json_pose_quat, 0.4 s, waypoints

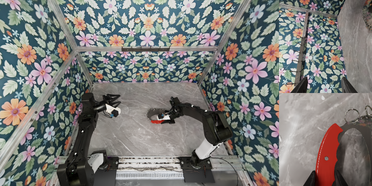R 276 -112 57, -5 62 -78, 97 22 11, 28. L 310 198 305, 56 -81 -18, -25 4 -97, 51. Camera -120 61 894, 63 0 -77, 0 -100 -1
{"right": {"position": [0.276, -0.112, 0.057], "rotation": [0.220, -0.576, -0.748, -0.245], "gripper": 0.028}, "left": {"position": [0.310, 0.198, 0.305], "rotation": [0.135, -0.297, 0.709, -0.625], "gripper": 0.051}}

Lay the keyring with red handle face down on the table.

{"right": {"position": [0.285, -0.082, 0.033], "rotation": [0.198, -0.579, -0.748, -0.257], "gripper": 0.000}, "left": {"gripper": 0.052}}
